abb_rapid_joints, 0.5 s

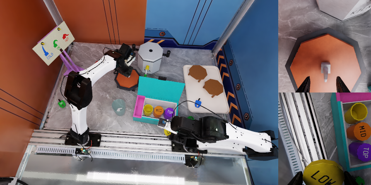R joints 81 40 52 -79 6 4, 41 -167 178, 19 38 -90, 96 -26 9, 59. L joints -28 115 98 -51 1 2, 416 87 116, 32 -17 -93, -49 -87 -1, 41. Camera -141 -9 913, 46 1 -89, 6 -100 2
T_ROB_R: MoveAbsJ [80.9,39.5,51.9,-78.5,6.5,4.0], vmax, fine, tool0;
T_ROB_R: g_MoveTo 58.5;
T_ROB_L: MoveAbsJ [-27.6,115.5,97.6,-51.3,0.9,1.9], vmax, fine, tool0;
T_ROB_L: g_MoveTo 40.5;

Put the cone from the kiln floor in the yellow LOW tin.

T_ROB_R: g_MoveTo 55.0;
T_ROB_L: MoveAbsJ [-27.7,119.2,97.3,-48.7,1.6,3.1], vmax, fine, tool0;
T_ROB_L: g_MoveTo 39.9;
